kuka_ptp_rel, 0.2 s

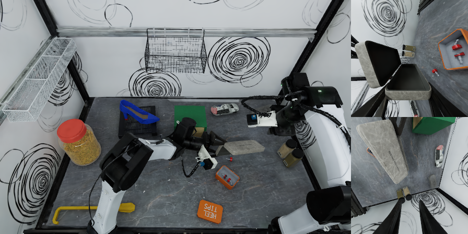R joints 0 89 103 -85 -3 -88, 319 -291 283, 32 5 -95, 95 -2 32, 35. L joints -41 121 72 26 49 96, 320 -138 141, -4 -97 -25, -20 25 -95, 69. Camera -117 58 861, 64 -1 -76, 0 -100 1

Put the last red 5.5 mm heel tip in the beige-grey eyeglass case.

R: PTP_REL {A1 2.17, A2 5.57, A3 -3.67, A4 5.30, A5 -0.37, A6 6.50}
R: GRIP(34.0)
L: PTP_REL {A1 0.44, A2 -6.49, A3 -12.54, A4 13.64, A5 -1.89, A6 -22.92}
L: GRIP(27.2)
